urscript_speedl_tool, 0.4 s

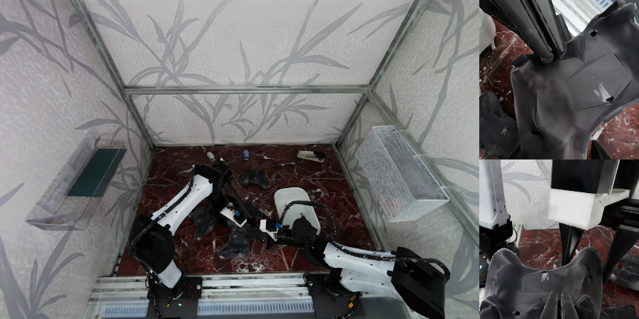R 38 714 230, -98 10 16, 16 -3 99, 2. L -28 738 278, 41 85 -34, -66 2 -75, 52. Camera 912, 0 79 62, 100 0 0

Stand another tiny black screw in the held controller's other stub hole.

speedl(in_tool([0.001, 0.000, -0.008, -0.02, -0.01, 0.00]), a=5) # right
rq_move(255) # right
speedl(in_tool([0.000, 0.000, 0.000, 0.00, 0.00, 0.00]), a=5) # left
rq_move(224) # left
